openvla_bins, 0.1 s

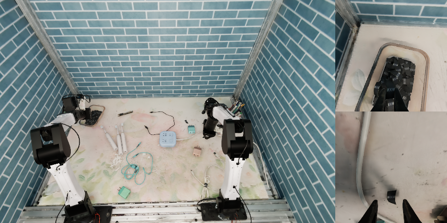R 236 142 1001, -3 63 77, -18 76 -63, 36. L -498 8 1032, -7 -9 99, 100 -7 7, 13. Camera 881, 0 -65 -76

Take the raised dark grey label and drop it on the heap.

128 128 128 128 129 128 99 128 128 128 128 128 128 0
